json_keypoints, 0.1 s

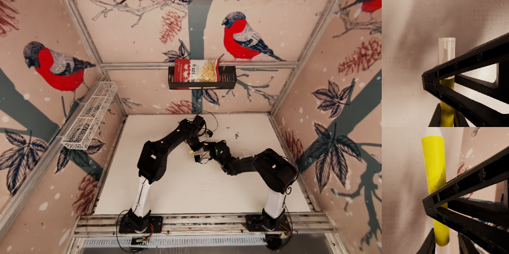R 402 -18 87, 78 51 -36, 32 16 93, 27. L 377 26 85, 10 -20 -98, -89 -46 0, 14. Camera -118 64 881, 64 0 -77, -1 -100 0
{"right": {"points": [307.6, -79.3, 129.5, 394.0, -22.1, 64.5, 409.1, -14.4, 108.7]}, "left": {"points": [364.9, 49.4, 201.9, 362.2, 18.2, 84.8, 392.3, 33.6, 84.9]}}

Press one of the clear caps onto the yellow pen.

{"right": {"points": [320.3, -122.9, 131.0, 409.0, -73.5, 62.8, 425.6, -65.6, 106.5]}, "left": {"points": [353.5, 71.2, 204.0, 353.7, 49.3, 85.6, 371.1, 59.1, 85.5]}}
